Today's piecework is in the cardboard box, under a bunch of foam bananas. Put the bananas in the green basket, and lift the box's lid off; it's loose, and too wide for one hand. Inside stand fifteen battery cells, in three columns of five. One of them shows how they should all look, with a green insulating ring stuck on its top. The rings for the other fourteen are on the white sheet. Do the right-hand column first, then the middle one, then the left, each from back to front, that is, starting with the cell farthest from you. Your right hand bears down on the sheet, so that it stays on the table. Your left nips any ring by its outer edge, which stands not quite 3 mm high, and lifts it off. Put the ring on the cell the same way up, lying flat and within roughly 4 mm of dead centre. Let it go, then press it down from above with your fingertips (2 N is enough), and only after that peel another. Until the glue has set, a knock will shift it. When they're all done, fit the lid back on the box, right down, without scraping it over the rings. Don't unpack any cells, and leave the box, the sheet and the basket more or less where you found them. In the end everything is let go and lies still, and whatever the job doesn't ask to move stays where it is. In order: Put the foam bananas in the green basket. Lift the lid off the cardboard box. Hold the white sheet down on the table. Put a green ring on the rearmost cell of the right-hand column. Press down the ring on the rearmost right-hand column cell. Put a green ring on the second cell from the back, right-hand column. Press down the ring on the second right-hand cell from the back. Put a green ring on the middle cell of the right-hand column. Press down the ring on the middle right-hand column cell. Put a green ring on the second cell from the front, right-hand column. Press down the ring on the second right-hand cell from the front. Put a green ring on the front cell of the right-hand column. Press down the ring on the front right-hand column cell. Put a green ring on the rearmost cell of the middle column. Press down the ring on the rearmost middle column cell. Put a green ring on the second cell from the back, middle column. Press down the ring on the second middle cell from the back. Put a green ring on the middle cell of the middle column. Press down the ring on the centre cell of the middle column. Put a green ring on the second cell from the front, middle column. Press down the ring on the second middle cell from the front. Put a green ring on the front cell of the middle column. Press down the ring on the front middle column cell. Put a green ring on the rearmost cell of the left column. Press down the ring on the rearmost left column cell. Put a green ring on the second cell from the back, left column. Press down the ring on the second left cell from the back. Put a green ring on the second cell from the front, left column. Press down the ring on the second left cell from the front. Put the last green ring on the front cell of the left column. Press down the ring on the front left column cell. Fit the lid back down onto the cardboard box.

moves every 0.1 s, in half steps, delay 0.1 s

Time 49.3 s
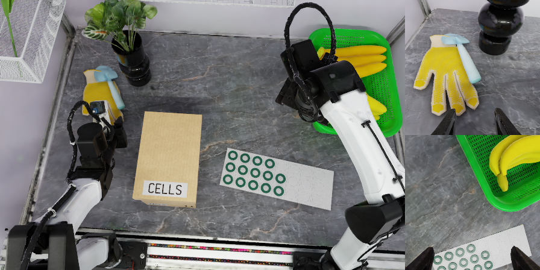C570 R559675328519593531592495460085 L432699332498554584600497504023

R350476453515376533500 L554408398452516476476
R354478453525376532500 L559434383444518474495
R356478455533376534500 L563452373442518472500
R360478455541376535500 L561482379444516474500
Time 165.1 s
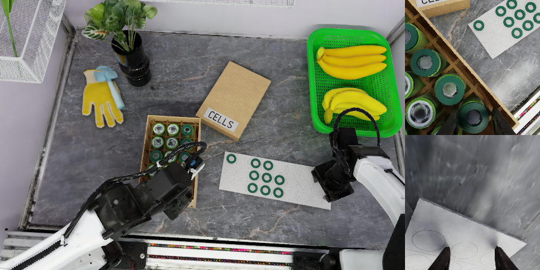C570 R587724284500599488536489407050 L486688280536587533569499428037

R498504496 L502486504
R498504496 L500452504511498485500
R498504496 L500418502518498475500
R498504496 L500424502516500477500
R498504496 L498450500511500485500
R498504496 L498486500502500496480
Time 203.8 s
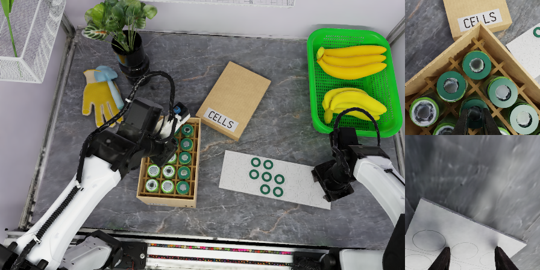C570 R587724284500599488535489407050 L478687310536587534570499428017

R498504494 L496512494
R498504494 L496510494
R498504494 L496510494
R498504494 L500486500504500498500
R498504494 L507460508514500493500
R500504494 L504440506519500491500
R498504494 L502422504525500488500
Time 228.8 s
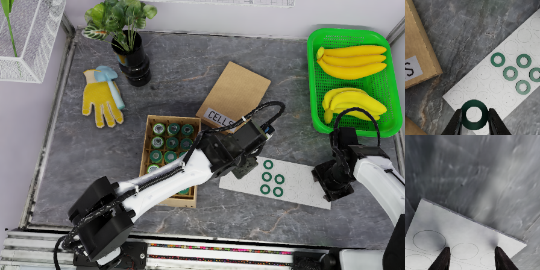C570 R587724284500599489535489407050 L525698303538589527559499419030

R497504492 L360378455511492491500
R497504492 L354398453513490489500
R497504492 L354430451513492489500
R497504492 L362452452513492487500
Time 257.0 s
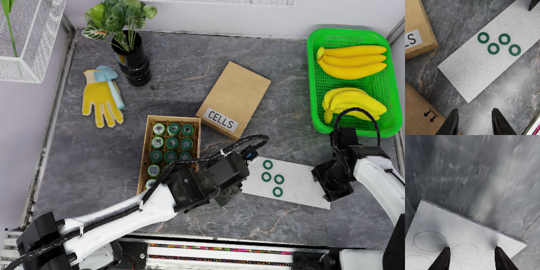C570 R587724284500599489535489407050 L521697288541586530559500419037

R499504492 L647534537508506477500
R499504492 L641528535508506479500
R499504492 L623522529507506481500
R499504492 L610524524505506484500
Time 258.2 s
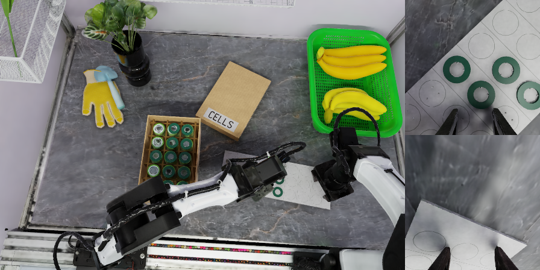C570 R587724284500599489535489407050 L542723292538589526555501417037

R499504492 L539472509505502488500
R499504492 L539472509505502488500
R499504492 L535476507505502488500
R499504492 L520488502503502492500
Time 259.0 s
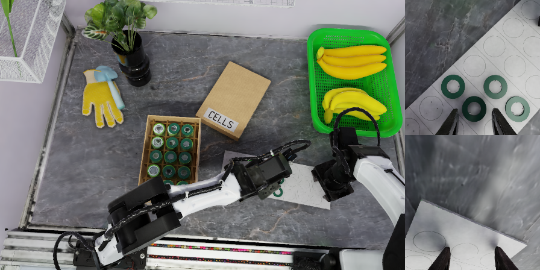C570 R587724284500599489535489407050 L547719294544586528555499416037

R499504492
R499504492
R499504492 L498508500498500502500
R499504492 L496516500498500504500
R499504492 L496522502496498506500
R499504492 L496524502496498506500
R499504492 L496516504
R499504492 L496510502
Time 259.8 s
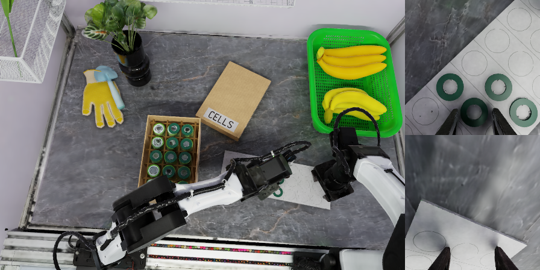C570 R587724284500599489535489407050 L547723294541587527555499416037

R499504492 L496508502
R499504492 L494510502498498504500
R499504492 L494508502
R499504492 L494508502
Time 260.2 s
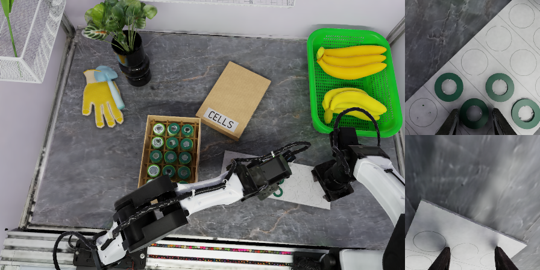C570 R587724284500599489535489407050 L547724294541587526555500416037

R499504492 L492508503
R499504492 L492508501
R499504492 L492508501
R499504492 L492508501
R499504492 L492508501
R499504492 L492508501
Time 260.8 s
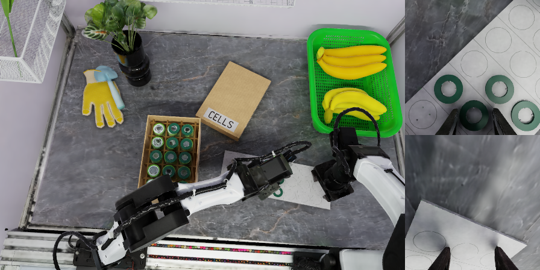C570 R587724284500599489535489407050 L547724294541587526555500416037

R499504492 L492508501
R499504492 L492508501
R499504492 L492508499
R499504492 L494508498
R499504492 L494508498
R499504492 L494508498
R499504492 L494506496
R499504492 L494506496
R497504492 L494506496
R499504492 L494506498
R499504492 L494506498
R499504492 L494506496
R499504492 L496506496500500502488
R497504492 L496506498500500500488
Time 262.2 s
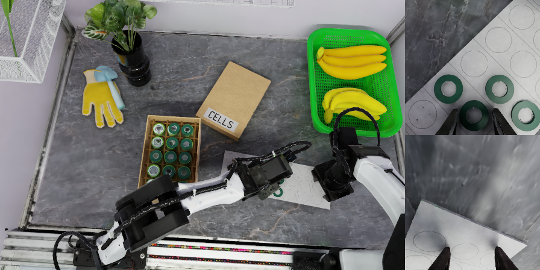C570 R587724284500599489535489407050 L547724294541587526555500416035

R499504492 L496506498498500500493
R499504492 L494506498
R499504492 L496506496
R499504492 L496506496
R499504492 L505486510504498496506
R499504492 L514464521507496489500
R499504492 L514448525507496485500
R499504492 L516434527509496481500
R499504492 L497420516502500496500
R499504492 L478408506495502510500
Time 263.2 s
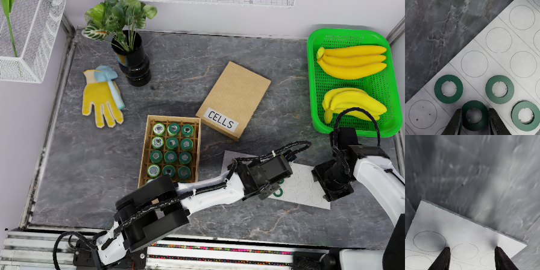C570 R587724284500599489535489407050 L547724294541588526555499416029

R499504492 L451368518499502508500
R499506492 L422340532504500504500
R499504492 L399322544512498493500
R499504492 L393314548517498483500
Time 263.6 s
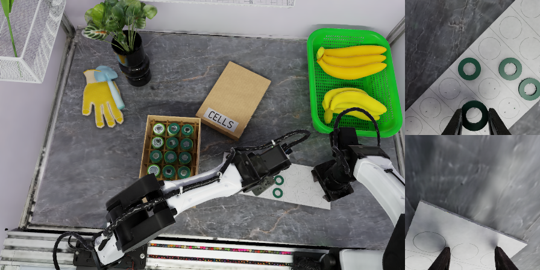C570 R587724284499599488535489407050 L538714296531592522556501417029

R499504492 L387328543517500483500
R500504494 L380348537515502485500
R499504492 L379366539517502485500
R499504492 L373378540519504483500
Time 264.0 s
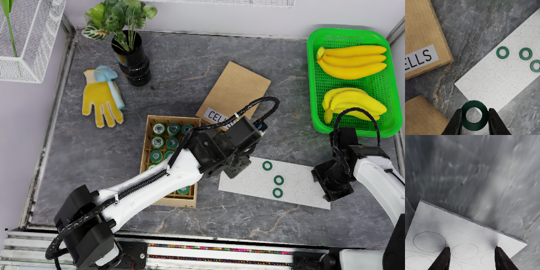C570 R587724284499599488535489407050 L516690304533590528562502421029

R499504492 L367400542521504482500
R500504494 L367416546525504480500
R499504492 L375440544525506482500
R499504492 L387452541525506484500
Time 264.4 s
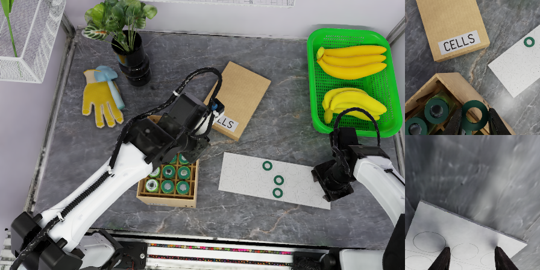C570 R587724284499599488535489407050 L490682312534588533567502426029

R499504492 L405460537523506486500
R499504492 L419462536523506486500
R499504492 L440474531519506489500
R499504492 L458484525515506491500
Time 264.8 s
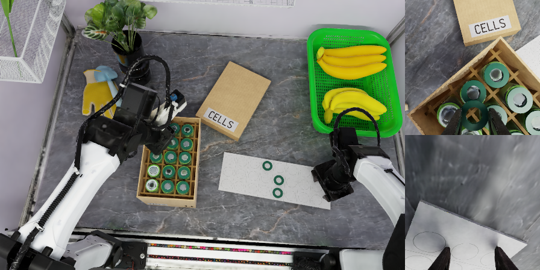C570 R587724284499599488535489407050 L474684316534588535571501429029

R499504492 L481486519514508493500
R499504492 L493488519514508493500
R499504492 L503482518516508495500
R499504492 L507478517516506495500
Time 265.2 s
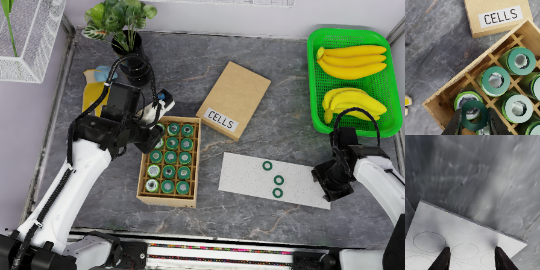C570 R587724284499599488535489407050 L468687317534588532571499430029

R500504494 L507474517518506495500
R499504492 L507472517518506495500
R499504492 L507474517518506495500
R499504492 L507474517516506495500
R499504492 L507474517516504495500
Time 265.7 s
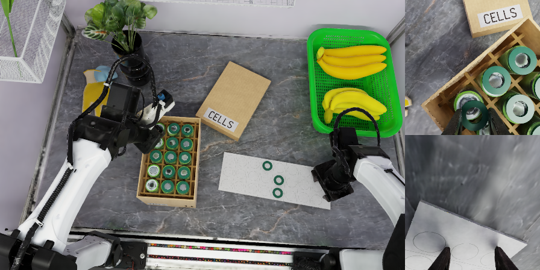C570 R587724284499599488535489407050 L468687318534588533570499429029

R499504492 L505474514514502495500
R499504492 L505476512512502495500
R499504492 L502482506508500495500
R499504492 L500486502
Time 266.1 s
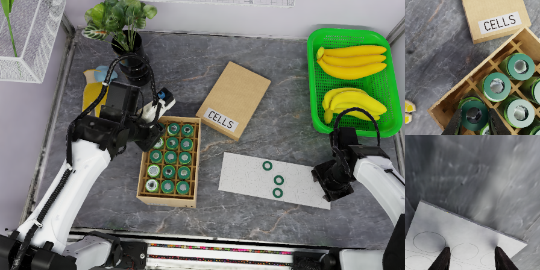C570 R587724284499599488535489407050 L469685319537586537569501428029

R499504492 L500494500
R499504492
R499504492
R499504492
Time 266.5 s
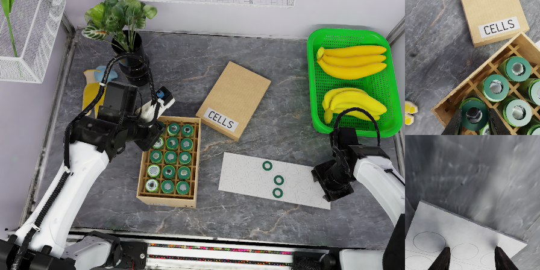C570 R587724284499599488535489407050 L469684320537585538569502428029

R499504492 L498506500
R499504492 L498510502496498502500
R499504492 L496516502494498502500
R499504492 L496520504492498503500
R499504492 L496522502492498503500
R499504492 L496522502492498503500
R499504492 L498522500492498503500
R500504494 L498524500492498503500
R499504492 L498524500492498503500
R499504492 L498524500492500503500
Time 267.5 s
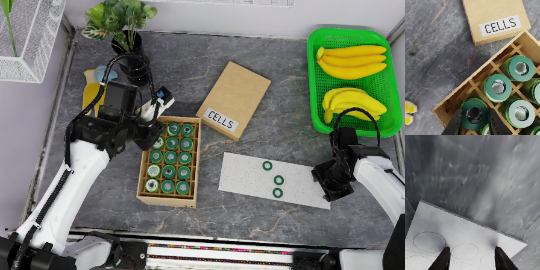C570 R587724284499599488535489407050 L469685320537585537570501428029

R499504492 L498520500492500503500
R499504492 L498518502494498502500
R499504492 L498518500494500502500
R499504492 L500516500494500502500
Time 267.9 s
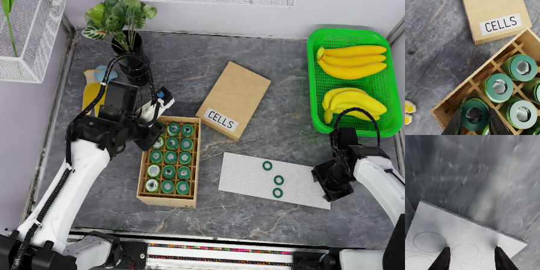C570 R587724284499599488535489407050 L469686320537586536570500428029

R499504492 L500514500
R499504492 L498510500
R499504492 L498504498
R499504492 L498504498
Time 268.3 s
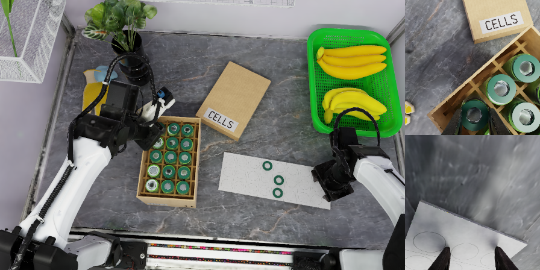C570 R587724284499599488535489407050 L469687320536586535570500428029

R499504492 L498504498
R499504492 L498504498
R499504492 L498504498
R499504492 L498504498
R499504492 L498504498
R499504492 L498504498498500500514
R499504492 L498504498498500500507
R499504492 L498504498
R499504492 L496500498
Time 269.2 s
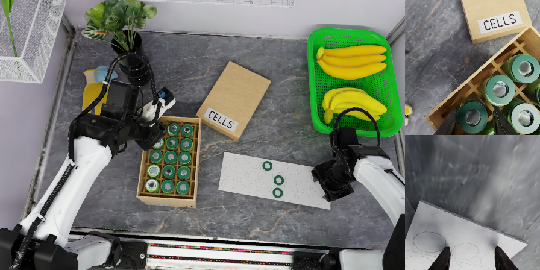C570 R587724284499599488535489407050 L469688320537586534569498428038

R499504492 L496498498
R499504492 L496498498
R499504492 L496498498
R499504492 L496466500512498499500
R499504492 L496434500522498496500
R499504492 L498432500522498496500
R499504492 L502436502520498494500
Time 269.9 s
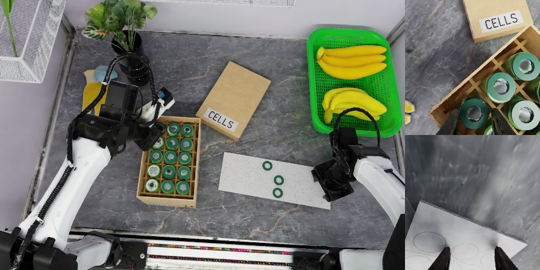C570 R587724284499599488535489407050 L468686319536586536570501428036

R499504492 L507452508515500493480
R499504492 L509464509512500493480
R499504492 L509464511512502493489
R499504492 L509464511514502493500
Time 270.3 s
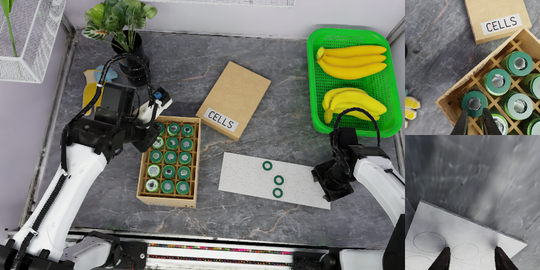C570 R587724284499599488535489407050 L467684319536585538570503429017

R499504492 L511464511514502493500
R499504492 L511466511512502493500
R499504492 L511484509506502496500
R499504492 L511508507500502498500
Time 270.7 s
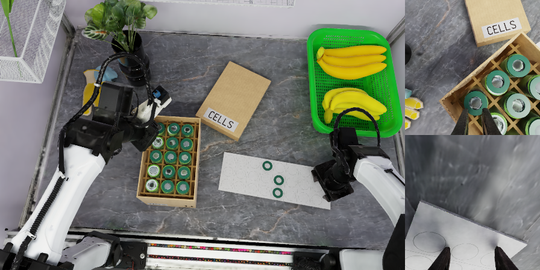C570 R587724284499599489535489407050 L468681319536584541570504429017

R499504492 L508530501492502501500
R499504492 L506544500486502501500
R499504492 L506548500484500501500
R499504492 L506548498486502501500
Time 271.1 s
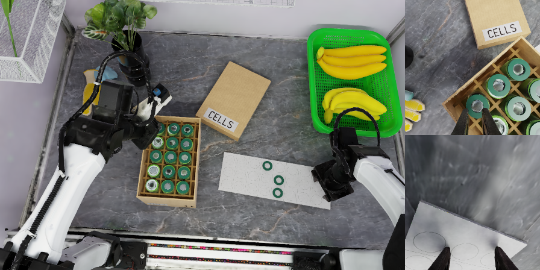C570 R587724284499599489535489407050 L468681320536584540570504429017

R499504492 L506540496488502501500
R499504492 L506536494490502501500
R499504492 L503540492488500501500
R499504492 L503544492486500501500
R499504492 L503544492486500501500
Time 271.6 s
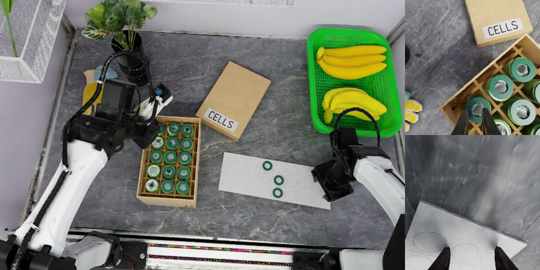C570 R587724284499599489535489407050 L468683321536585539570503429017

R499504492 L503542492488500501500
R499504492 L503538490488500501500
R499504492 L503534490490500501500
R499504492 L503532492490500501500
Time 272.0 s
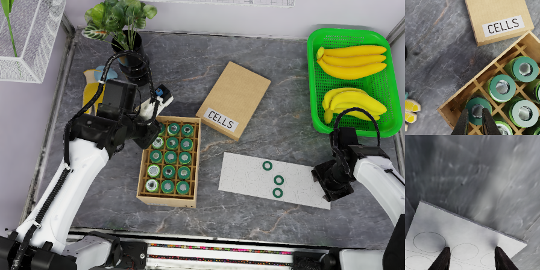C570 R587724284499599489535489407050 L468684321536585538570502429016

R499504492 L503532492490500501500
R499504492 L503528492490500501500
R499504492 L502518494494500500500
R499504492 L500512494
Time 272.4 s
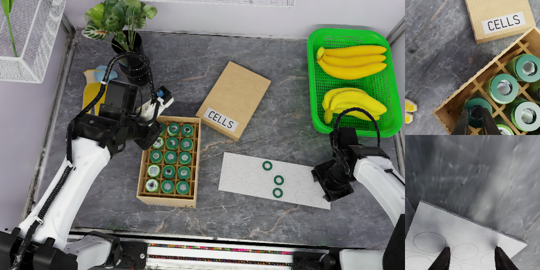C570 R587724284499599489535489407050 L468687321536586536570501429016

R499504492 L500512494
R499504492 L497512492
R499504492 L497512492
R499504492 L498488500504500500500
R499504492 L500466506512500497500
R499504492 L500446504518500495500
R499504492 L500426502524500494500
R499504492 L504410496522496494521
